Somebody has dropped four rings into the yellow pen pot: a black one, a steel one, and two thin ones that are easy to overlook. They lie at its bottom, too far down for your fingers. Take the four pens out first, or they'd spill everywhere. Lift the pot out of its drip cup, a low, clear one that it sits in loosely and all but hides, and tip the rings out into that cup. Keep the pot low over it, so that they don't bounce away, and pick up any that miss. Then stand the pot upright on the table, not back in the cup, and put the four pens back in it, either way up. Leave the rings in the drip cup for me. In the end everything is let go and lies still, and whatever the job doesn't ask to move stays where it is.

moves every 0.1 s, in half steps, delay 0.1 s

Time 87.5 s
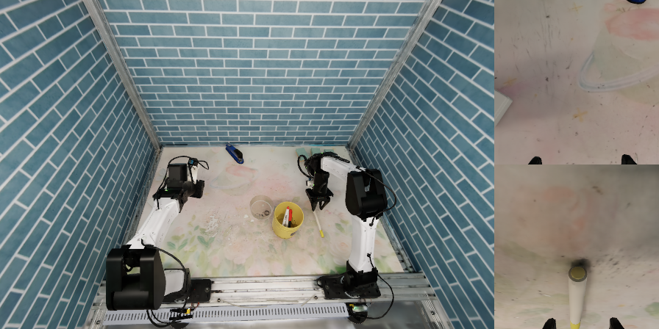C551 R583712358507591460599499515032 L451681371513571569598500481049

R496540507506506500500
R497532509507506501500
R497524511507506501500
R497520509506504500500
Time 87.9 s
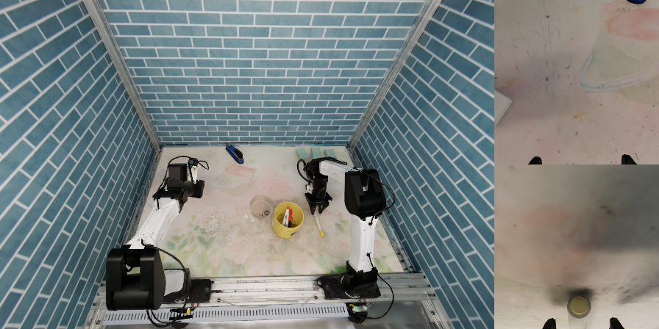C551 R583717356506591459599499514032 L451681371513571569598500481049

R497514511506504500500
R497512511506504500500
R499510510506504500489
R499510510506504500489
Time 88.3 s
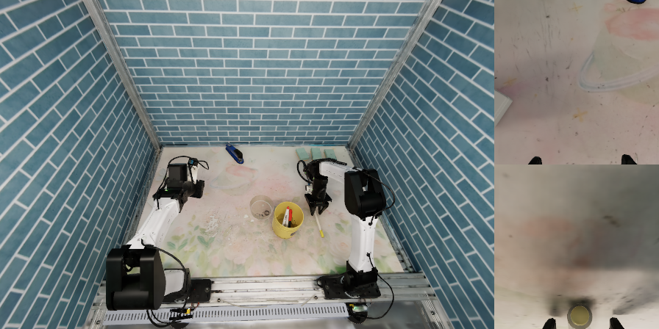C551 R583718356506591460599500514030 L451681371513571569598500481049

R499508510504504498493
R497506511506504500500
R499506510
R499504507
